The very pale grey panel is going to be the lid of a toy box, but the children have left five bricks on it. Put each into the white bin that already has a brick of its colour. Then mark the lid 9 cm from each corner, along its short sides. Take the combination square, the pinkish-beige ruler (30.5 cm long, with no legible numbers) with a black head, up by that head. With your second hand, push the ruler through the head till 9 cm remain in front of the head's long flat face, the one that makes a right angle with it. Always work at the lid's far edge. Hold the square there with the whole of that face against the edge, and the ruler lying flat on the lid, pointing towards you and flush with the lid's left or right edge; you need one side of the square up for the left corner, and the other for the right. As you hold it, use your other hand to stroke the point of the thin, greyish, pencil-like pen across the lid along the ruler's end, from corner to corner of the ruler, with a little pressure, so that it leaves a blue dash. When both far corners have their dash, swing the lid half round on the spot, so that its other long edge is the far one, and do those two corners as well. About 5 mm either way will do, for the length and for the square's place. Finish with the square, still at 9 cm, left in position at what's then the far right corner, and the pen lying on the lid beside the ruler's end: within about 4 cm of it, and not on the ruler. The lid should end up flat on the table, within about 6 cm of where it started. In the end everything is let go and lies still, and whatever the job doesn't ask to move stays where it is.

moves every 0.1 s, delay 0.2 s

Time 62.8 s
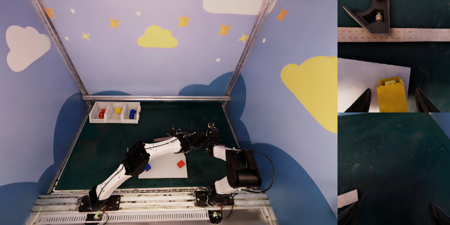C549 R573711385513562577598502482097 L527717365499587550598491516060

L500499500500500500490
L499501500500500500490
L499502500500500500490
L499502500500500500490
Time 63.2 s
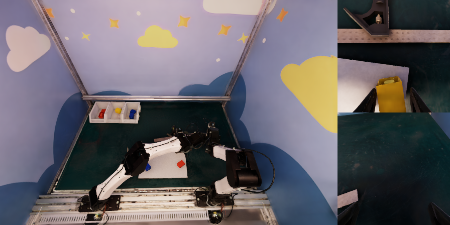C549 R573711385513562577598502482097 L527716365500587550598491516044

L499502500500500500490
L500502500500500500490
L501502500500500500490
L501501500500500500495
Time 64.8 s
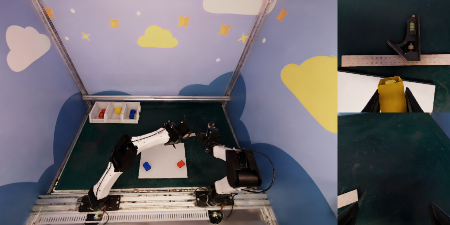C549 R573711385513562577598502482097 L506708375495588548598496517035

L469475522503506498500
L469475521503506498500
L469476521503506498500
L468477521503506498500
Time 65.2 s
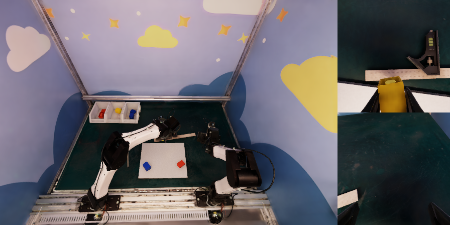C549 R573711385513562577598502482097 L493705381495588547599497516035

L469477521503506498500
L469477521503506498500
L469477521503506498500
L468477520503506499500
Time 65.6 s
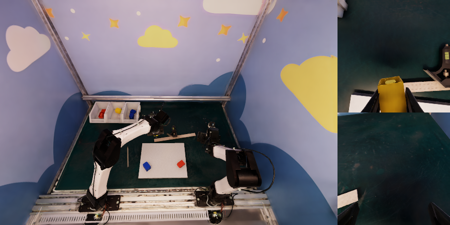C549 R573711385513562577598502482097 L480703388496588547599497514035

L468477520503506499500
L468477520504506499500
L468478520504507499500
L468478520504507499500
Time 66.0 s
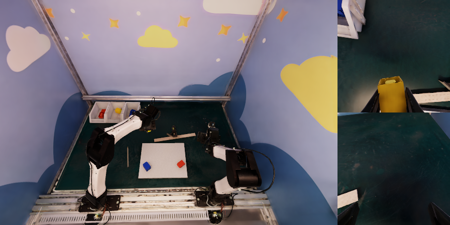C549 R573711385513562577598502482097 L469700394496588547599498513035

L469477521504507499500
L469476522504506499500
L470474523504506499500
L470471525505506498500
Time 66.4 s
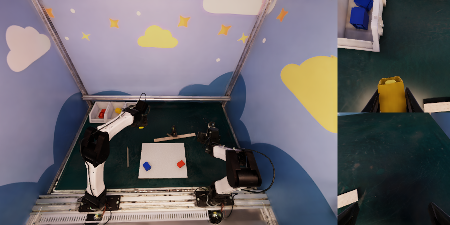C549 R573711385513562577598502482097 L454699400496589545599499511035

L470472525505507499500
L469477523504507500500
L469481522502507500500
L469484523502507500500
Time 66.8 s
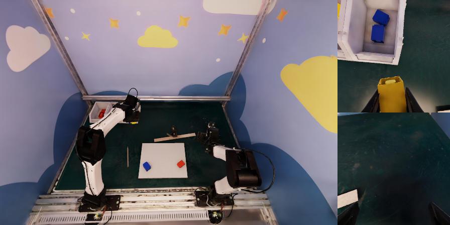C549 R573711385513562577598502482097 L442694407497588548600498509035

L469488524501507501500
L469492522500506501500
L469492522499506501500
L469491522500506501500
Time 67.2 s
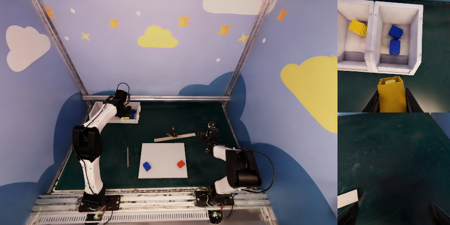C549 R573711385513562577598502482097 L429690414498587549600499507034

L468490522500507501500
L467490520500507501500
L468491520500507500500
L468494521500506500500
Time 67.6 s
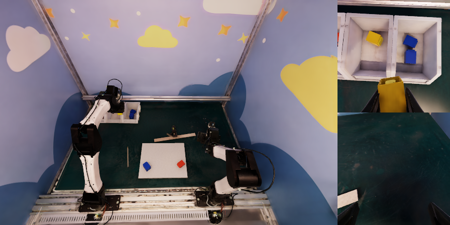C549 R573711385513562577598502482097 L416687421497587549600500505034

L469498521499506500500
L482500514499506500500
L491511511498505500500
L498517509498505500500
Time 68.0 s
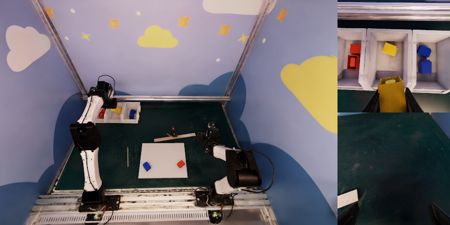C549 R573711385513562577598502482097 L404686428497586550600501504034

L500518514500505499500
L500512512501504499500
L500508512503503499500
L500503513505502499500
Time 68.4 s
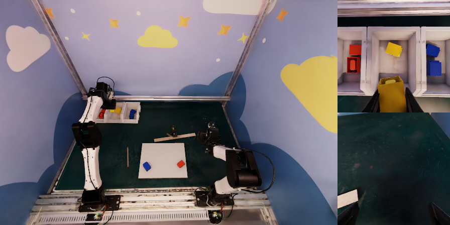C549 R573711385513562577598502482097 L403692429498589546600501501034

L501504514505502499500
L501507512504502499500
L501509511503502499500
L501512511502502499500
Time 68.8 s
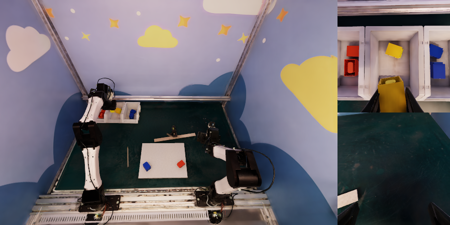C549 R573711385513562577598502482097 L402694430498588547600501501034

L501512511
L501512511
L501508510503502500500
L501503509503501500500
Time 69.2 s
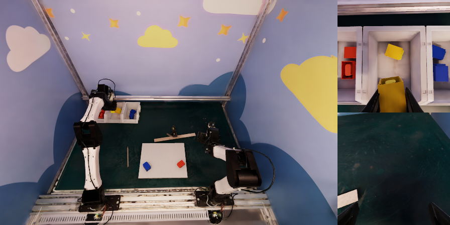C549 R573711385513562577598502482097 L402698431499588547600501501034

L501502508503501500500
L501499507503501499500
L501499507503501499500
L501500507503501499500
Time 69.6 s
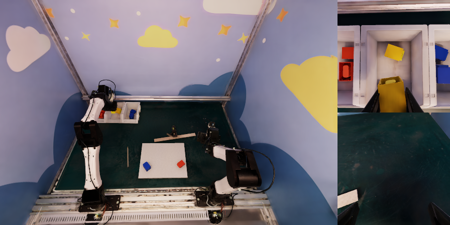C549 R573711385513562577598502482097 L402699432499588547600501500034

L501500506
L501501504
L501502502
L501503501
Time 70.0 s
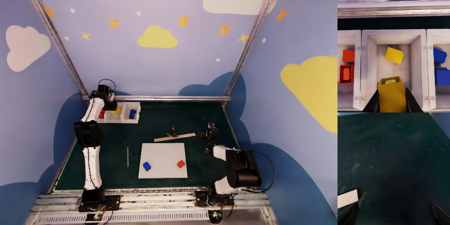C549 R573711385513562577598502482097 L403698433499587549600501500034

L500503500
L500502499
hold
hold
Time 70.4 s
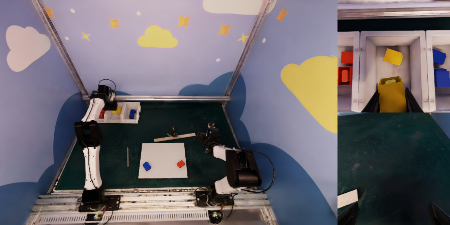C549 R573711385513562577598502482097 L403699434500587549600500500034

hold
L500498500
L500498500
L500498500
L500511501
L500524501
L500523501
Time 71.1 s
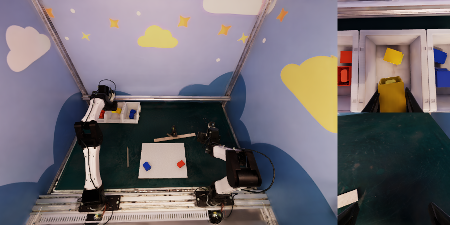C549 R573711385513562577598502482097 L403700434500587549600500500034

L500517504
L500507509505500501500
L500509508505500501500
L500509505504500501500
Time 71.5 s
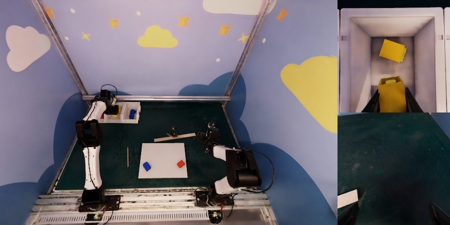C549 R573711385513562577598502482097 L403710432500589546600500500034

L500507505503500501500
L500503506504500501500
L500500506504500501500
L500504504
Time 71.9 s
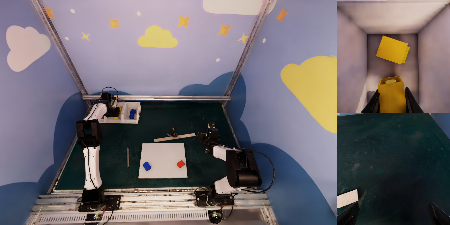C549 R573711385513562577598502482097 L403715433500588547600500500034

L501504503
L500503503
L501503503
L501501502
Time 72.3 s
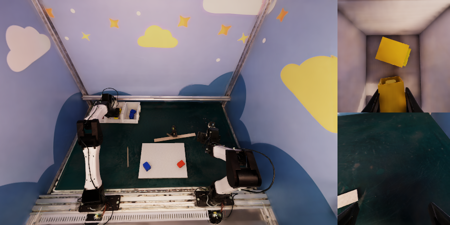C549 R573711385513562577598502482097 L403717433500588548600500500034

L501499503
L501500502501500500514
L501500501500500500512
L501500501500500500507
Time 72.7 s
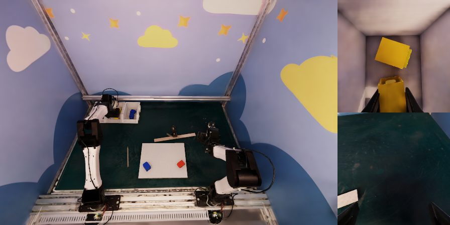C549 R573711385513562577598502482097 L402718434500587549600500500038

hold
hold
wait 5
L501486498
L501471495
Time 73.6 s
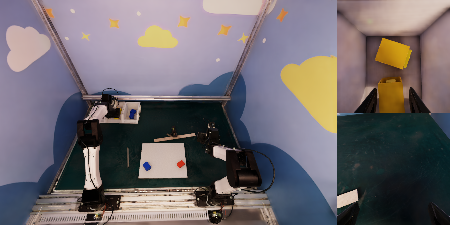C549 R573711385513562577598502482097 L402718434500587549600500500046

L501458493
L502447491
L502439489
L502432488
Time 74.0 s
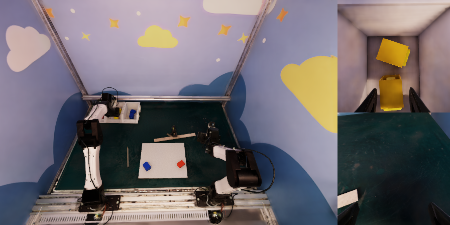C549 R573711385513562577598502482097 L403715433500588548600500500046

L504428483
L506428480
L513441469501497500500
L519453463500495500500
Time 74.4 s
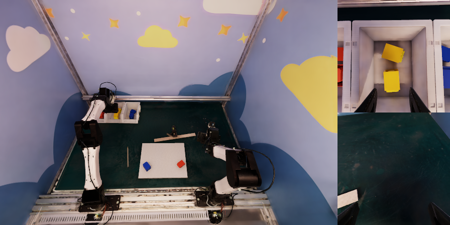C549 R573711385513562577598502482097 L403700431500588548600500500046

L523470456499493500521
L527481456499492500521
L526488459500490500512
L522488464503489500500
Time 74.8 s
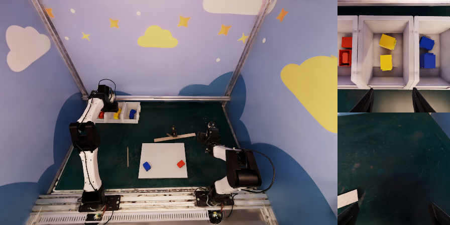C549 R573711385513562577598502482097 L408693421500589545600499502060

L520487467504488500500
L520485467505488500500
L520485468505488500500
L521487466504487500500
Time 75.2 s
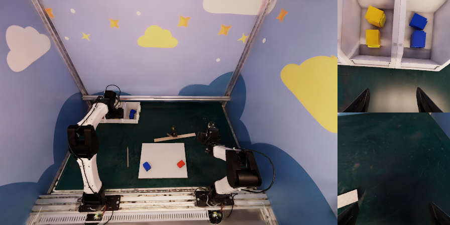C549 R573711385513562577598502482097 L418695408497591541600499508066

L520489465504487500500
L519491464503487501500
L519492463503487501500
L518492463503487500500
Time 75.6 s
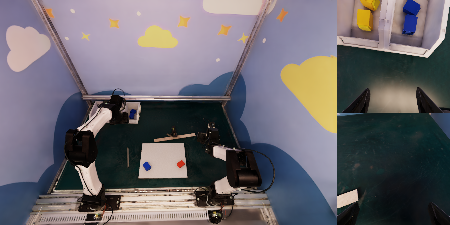C549 R573711385513562577598502482097 L427695398495592540599499516066

L517494462502487500500
L517495461502486500500
L517496461501486501500
L516498458500486501500
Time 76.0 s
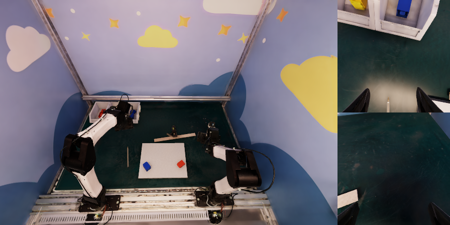C549 R573711385513562577598502482097 L436695387492592539597498523066

L514499457500486501500
L512500455499486501500
L512499455499486502500
L512500455499486502500
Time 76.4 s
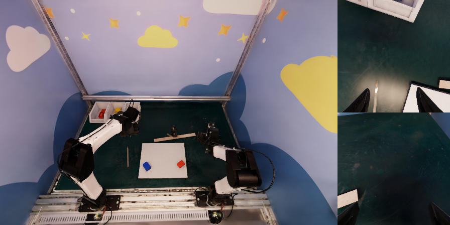C549 R573711385513562577598502482097 L446696376490592538595497531066

L511501455499486502500
L509502454498485502500
L508502455498485503500
L507502455498485503500
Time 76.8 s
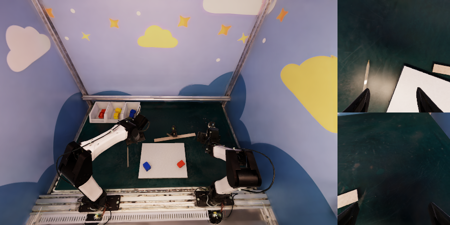C549 R573711385513562577598502482097 L455698365489593535592497538066

L506502455498485503500
L505503455498485504500
L505503455498486504500
L504504457498486504500
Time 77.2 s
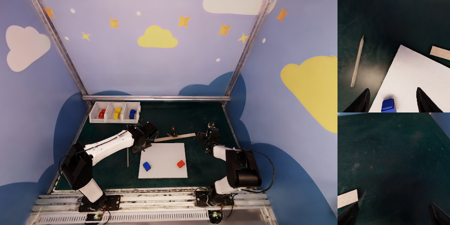C549 R573711385513562577598502482097 L465699353488594532589495546066

L496503469499488505500
L494504473499488506500
L495504475498490506500
L495505476498491507500
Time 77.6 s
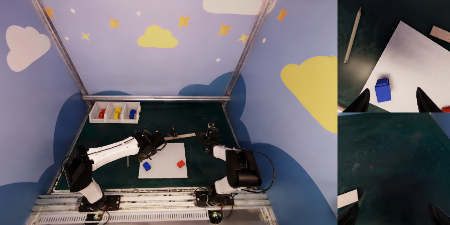C549 R573711385513562577598502482097 L472699341488595530584493553066

L495502480499493506500
L493503484499493506500
L491504487499494506500
L490506488499495506500
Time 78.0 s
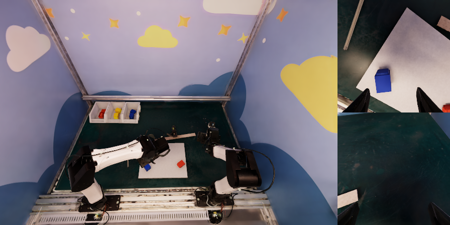C549 R573711385513562577598502482097 L475701336486595528581495558066

L490506489499496506500
L489506489499496506500
L489508489499497506500
L489509489499497506500
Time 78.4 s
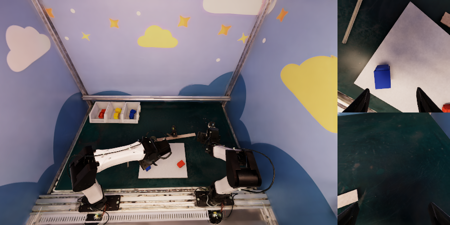C549 R573711385513562577598502482097 L477703334485595528579495561066

L488508490499497506500
L486507492498498506500
L485506493498498507500
L484505493498499507500
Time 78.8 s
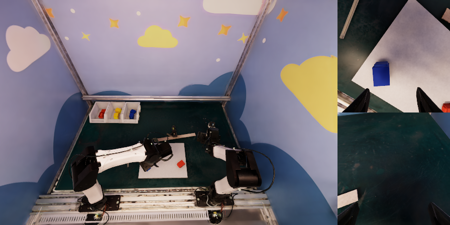C549 R573711385513562577598502482097 L478704333485595528579494561066

L484505493498499507500
L484504493498499507500
L485503494499499506500
L488502495499499505500
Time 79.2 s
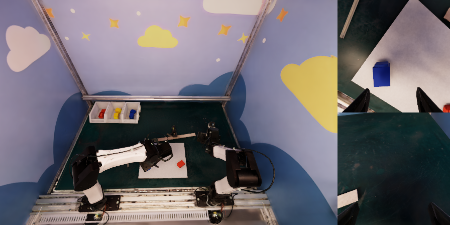C549 R573711385513562577598502482097 L477705333484595527578496562066

L492500497500500503500
L496498500
L498498501
L499498501
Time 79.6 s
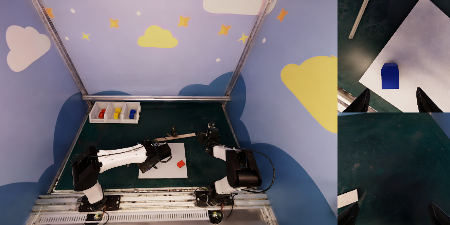C549 R573711385513562577598502482097 L474706331480595525578500563066

L500498501
hold
L501498501
L501498500
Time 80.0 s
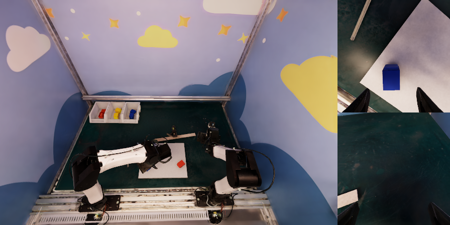C549 R573711385513562577598502482097 L474705331479594526578500563066

hold
hold
hold
hold
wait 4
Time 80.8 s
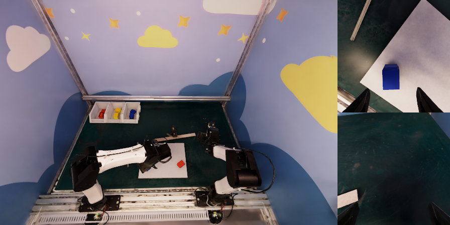C549 R573711385513562577598502482097 L474705331480594526578499563066

L497509501499499501500
L494516502
L494518502
L498518503
L502516506
L502516507
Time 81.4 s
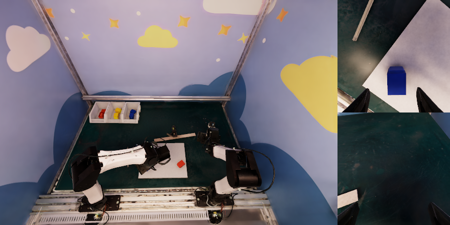C549 R573711385513562577598502482097 L472709330478594525578502562066

L502515507
L502512506
L502513505
L501514505
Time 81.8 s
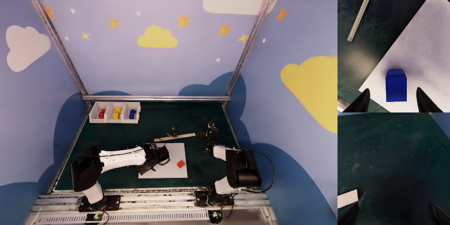C549 R573711385513562577598502482097 L472711331479594526578500563066

L499517504
L499517505
L499514504
L500511504
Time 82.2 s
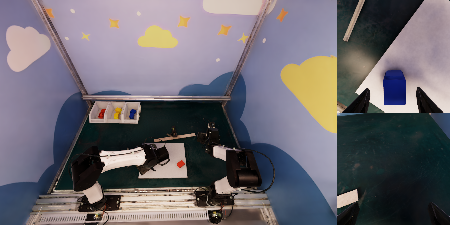C549 R573711385513562577598502482097 L472713331480594526578499562066

L500509504
L500509503
L499509503
L499508502
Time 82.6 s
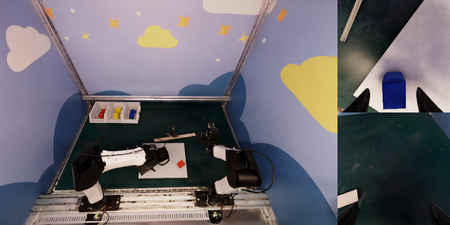C549 R573711385513562577598502482097 L472714332480594527578499562066

L500505501
L500502500
hold
hold
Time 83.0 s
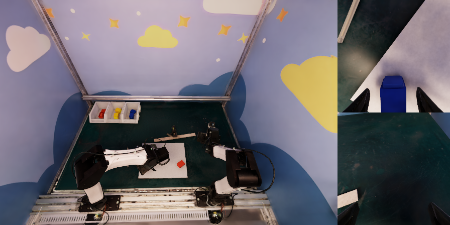C549 R573711385513562577598502482097 L472716332479594526578500563066

hold
L500500499500500501495
L500500499500500501495
L500500500500500501490
L500499500500500500490
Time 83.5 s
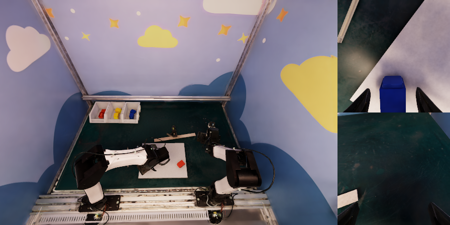C549 R573711385513562577598502482097 L472717332479594526578500563062

L500499500500500500490
L500499500500500500490
L500499500500500500490
L500499500500500500490
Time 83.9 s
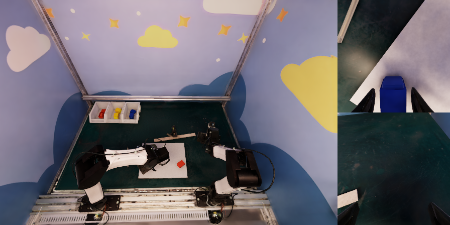C549 R573711385513562577598502482097 L472717332479594526578501563047

L500499500500500500490
L500499500500500500490
L500499500500500500490
L500499500500500500490
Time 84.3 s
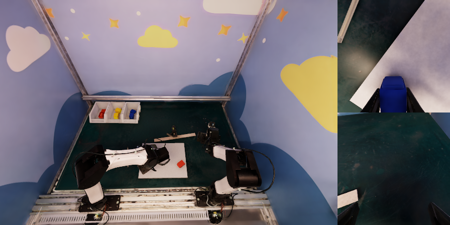C549 R573711385513562577598502482097 L472717332479594526578501563034

L500499500500500500490
L500499500500500500495
L501499500500500500495
L500486503500500500495
